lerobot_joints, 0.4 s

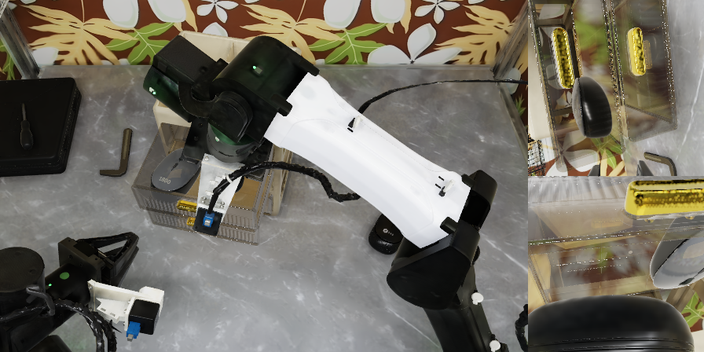R joints 59 121 141 -88 18 -112, 270 57 263, 42 14 -89, 17 96 23, 62. L joints -42 8 27 -41 -9 86, 162 191 200, 78 -51 -38, -32 20 -93, 20. Camera -125 4 779, 57 0 -82, 0 -100 0
{"right_j1.pos": 59.4, "right_j2.pos": 120.8, "right_j3.pos": 140.5, "right_j4.pos": -88.5, "right_j5.pos": 17.9, "right_j6.pos": -112.2, "right_grip.pos": 65, "left_j1.pos": -42.2, "left_j2.pos": 7.8, "left_j3.pos": 26.7, "left_j4.pos": -40.8, "left_j5.pos": -8.9, "left_j6.pos": 86.4, "left_grip.pos": 21}

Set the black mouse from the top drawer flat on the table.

{"right_j1.pos": 59.1, "right_j2.pos": 120.1, "right_j3.pos": 141.8, "right_j4.pos": -88.4, "right_j5.pos": 19.5, "right_j6.pos": -113.4, "right_grip.pos": 60, "left_j1.pos": -42.2, "left_j2.pos": 7.8, "left_j3.pos": 26.7, "left_j4.pos": -40.8, "left_j5.pos": -8.9, "left_j6.pos": 86.4, "left_grip.pos": 21}
